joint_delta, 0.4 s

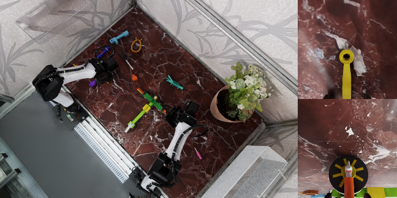R joints 15 115 87 -56 -31 104, 364 -119 76, -4 52 -85, -100 -4 2, 32. L joints -6 91 48 -44 -9 -71, 258 300 18, 6 14 -99, 91 -42 0, 33. Camera 179 -152 1166, 15 15 -98, 71 -70 0

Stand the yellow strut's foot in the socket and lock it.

R500500500500500500501 L501500498504503504467
